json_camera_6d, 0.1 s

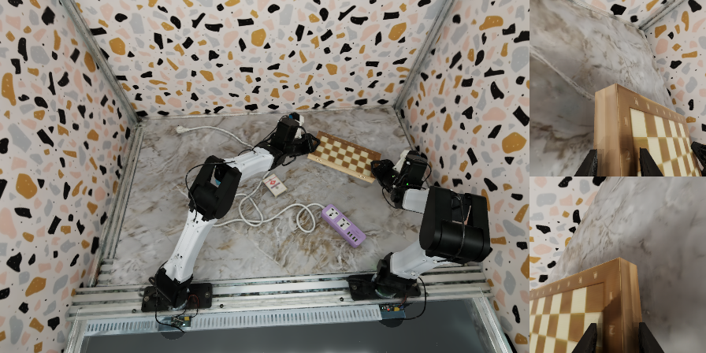R 393 -34 968, -13 -42 90, 64 66 40, 35. L 178 -121 1004, 74 -19 65, 63 -14 -76, 34. Camera 879, -2 -54 -84
{"right": {"position": [0.393, -0.034, 0.968], "rotation": [0.761, -0.623, -0.183, 0.636, 0.659, 0.402], "gripper": 0.035}, "left": {"position": [0.178, -0.121, 1.004], "rotation": [-0.237, -0.971, -0.014, 0.632, -0.144, -0.761], "gripper": 0.034}}

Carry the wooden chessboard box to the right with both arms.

{"right": {"position": [0.406, -0.026, 0.948], "rotation": [0.749, -0.635, -0.190, 0.642, 0.623, 0.447], "gripper": 0.033}, "left": {"position": [0.230, -0.104, 0.984], "rotation": [-0.163, -0.987, -0.005, 0.572, -0.090, -0.816], "gripper": 0.032}}
